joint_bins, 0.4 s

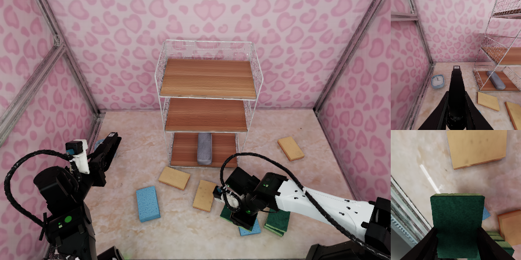R joints 50 81 54 -52 -3 -12, 168 -89 91, 7 18 -98, 89 -46 -2, 56. L joints 32 39 39 -18 36 7, 277 356 290, 96 -10 -25, -8 -99 6, 26. Camera -111 55 885, 64 0 -77, 0 -100 -1

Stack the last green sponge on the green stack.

125 119 125 123 133 150 41 78 136 162 110 72 120 0
